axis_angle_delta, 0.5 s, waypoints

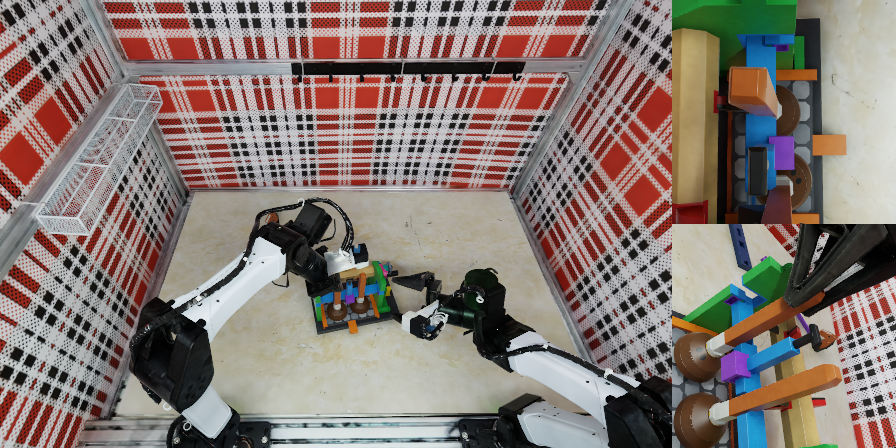R 246 -76 177, 37 89 -26, 61 -2 79, 78. L 286 58 173, 10 -49 -86, -98 -20 0, 14. Camera -121 64 886, 64 -1 -77, -1 -100 0

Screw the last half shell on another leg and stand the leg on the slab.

right position: 0.0 0.0 0.0; rotation: 0.53 0.00 0.85 0.1; gripper: 7.9
left position: 1.0 0.2 -0.7; rotation: 0.46 -0.80 0.37 0.3; gripper: 0.0
